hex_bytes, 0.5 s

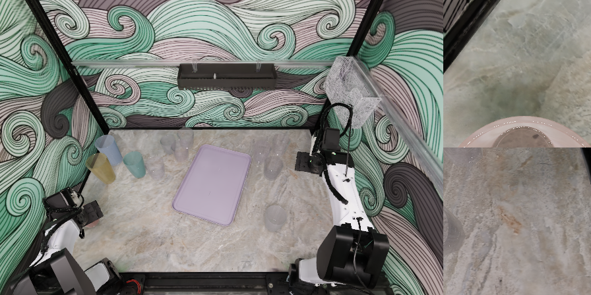R 322 676 489, 12 82 56, 98 -1 -21, 78. L -522 813 355, -33 81 48, 82 0 57, 78. Camera 877, 0 76 65, 100 1 0

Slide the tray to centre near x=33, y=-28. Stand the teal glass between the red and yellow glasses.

8008008008008008009FA8067FC8018048057F9000
